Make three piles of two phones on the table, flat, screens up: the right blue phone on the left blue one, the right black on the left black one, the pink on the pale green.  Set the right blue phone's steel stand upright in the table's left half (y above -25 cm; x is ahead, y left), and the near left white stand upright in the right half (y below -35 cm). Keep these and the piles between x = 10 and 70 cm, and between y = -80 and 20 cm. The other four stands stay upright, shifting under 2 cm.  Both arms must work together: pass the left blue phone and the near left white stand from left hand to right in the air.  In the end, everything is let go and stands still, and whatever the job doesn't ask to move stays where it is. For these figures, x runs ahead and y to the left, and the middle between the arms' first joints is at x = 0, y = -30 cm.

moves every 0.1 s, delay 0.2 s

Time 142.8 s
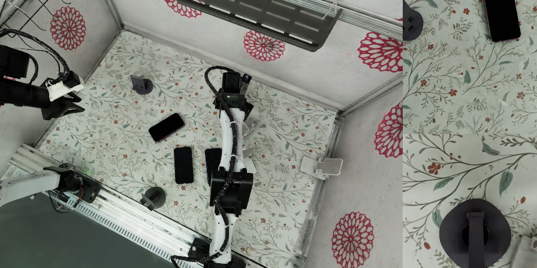C572 R533691342525588540585500447092 L405648320546586521540502408031

R499502497
R499502497
R499501498
hold
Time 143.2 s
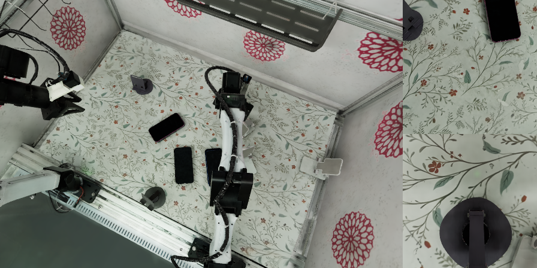C572 R533691341525588540585499447092 L405648320546586521540502408031

hold
hold
R500500500500500500460
R501500500500500500460
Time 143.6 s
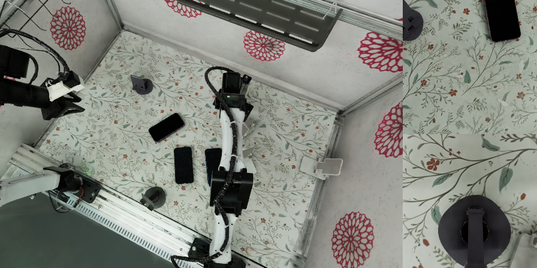C572 R533691341525589539585499447092 L405648320546586521540502408031

R500500500500500500467
R500500500500500500484
R499500501500500500485
R500500500500500500485
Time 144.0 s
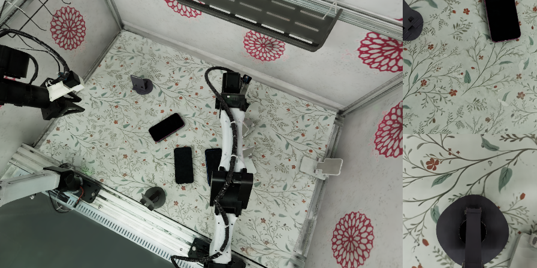C572 R533691341525589539585499447058 L405648320546586521540502408031

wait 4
R500495500
R500489500
R500479501
R500470501
R485467502505497500490
R471469499508495501490
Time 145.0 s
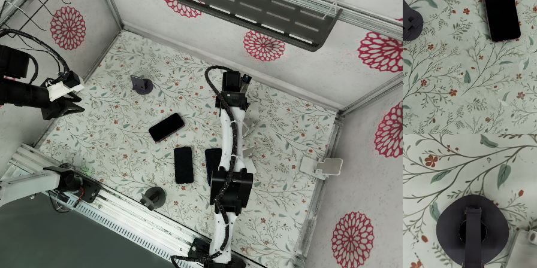C572 R533689341525590537585498447058 L405648320546586521540502408031

R475477498507496501490
R465468499512495502490
R461459502517495503490
R458457500518496503490
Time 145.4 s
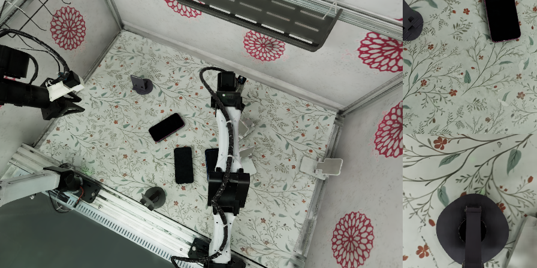C572 R526691338522591535587497451058 L405648320546586521540502408031

R456455500519496502490
R455455502520496502490
R457458499520496502490
R461459497519496501490
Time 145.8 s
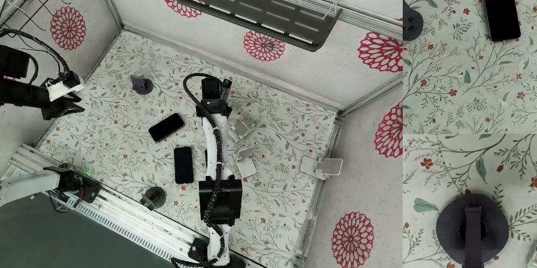C572 R512689334518590541590501457058 L405648320546586521540502408031

R463458495519497500490
R464457495518497500490
R464458493517497500490
R465459490516496499490
